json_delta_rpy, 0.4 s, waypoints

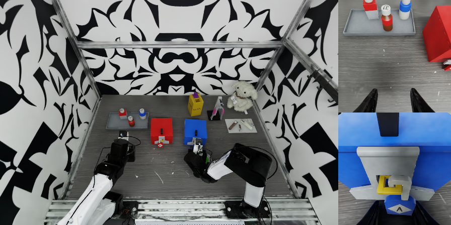R 311 -93 19, 90 -5 -44, -7 -100 -1, 45. L 262 274 110, 73 0 -68, 1 -100 0, 46. Camera -128 72 892, 63 -1 -78, -1 -100 1

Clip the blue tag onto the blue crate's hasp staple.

{"right": {"position": {"x": -29.0, "y": -7.6, "z": 27.5}, "rotation": {"roll": -0.1, "pitch": 0.6, "yaw": -1.9}, "grip": 0.52}, "left": {"position": {"x": -0.1, "y": 0.1, "z": -0.1}}}
